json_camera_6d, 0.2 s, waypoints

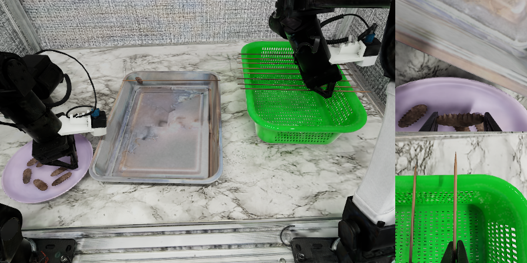R 301 -92 577, 56 60 58, -8 73 -68, 2. L -293 58 571, 14 64 76, 38 67 -63, 45. Camera 500, -2 -66 -75
{"right": {"position": [0.301, -0.092, 0.577], "rotation": [0.825, -0.331, -0.457, -0.082, 0.732, -0.677], "gripper": 0.002}, "left": {"position": [-0.293, 0.058, 0.571], "rotation": [0.913, -0.379, 0.150, 0.383, 0.672, -0.634], "gripper": 0.045}}

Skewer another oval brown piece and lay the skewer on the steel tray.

{"right": {"position": [0.301, -0.094, 0.575], "rotation": [0.826, -0.324, -0.461, -0.087, 0.735, -0.673], "gripper": 0.000}, "left": {"position": [-0.293, 0.058, 0.571], "rotation": [0.916, -0.367, 0.160, 0.381, 0.676, -0.631], "gripper": 0.044}}
